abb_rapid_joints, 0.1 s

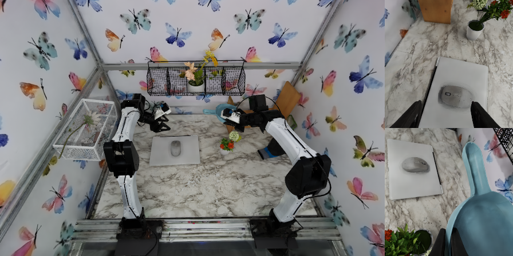R joints 12 102 97 -42 -34 -61, 436 -114 265, 43 67 -61, 90 -22 38, 8. L joints 3 124 123 -74 50 71, 463 198 223, 19 -74 -64, -97 -25 0, 61. Camera -119 65 884, 64 -1 -77, -1 -100 0
T_ROB_R: MoveAbsJ [12.2,102.0,96.6,-42.4,-34.0,-61.3], vmax, fine, tool0;
T_ROB_R: g_MoveTo 7.6;
T_ROB_L: MoveAbsJ [3.5,124.2,122.8,-74.2,50.0,71.0], vmax, fine, tool0;
T_ROB_L: g_MoveTo 61.3;

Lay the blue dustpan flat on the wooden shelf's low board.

T_ROB_R: MoveAbsJ [6.4,97.9,94.9,-46.7,-36.3,-64.6], vmax, fine, tool0;
T_ROB_R: g_MoveTo 0.0;
T_ROB_L: MoveAbsJ [3.9,125.1,124.2,-75.9,51.7,71.8], vmax, fine, tool0;
T_ROB_L: g_MoveTo 62.4;
